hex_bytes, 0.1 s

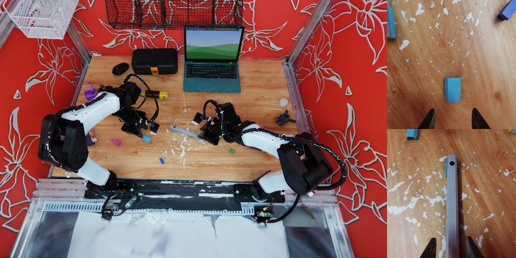R 40 806 395, -65 71 26, 35 -1 93, 31. L -216 799 395, 24 97 -9, -38 0 -93, 41. Camera 869, 1 89 46, 100 -1 0

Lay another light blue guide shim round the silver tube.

800800800800800800ADE7FD80085B80080080092E
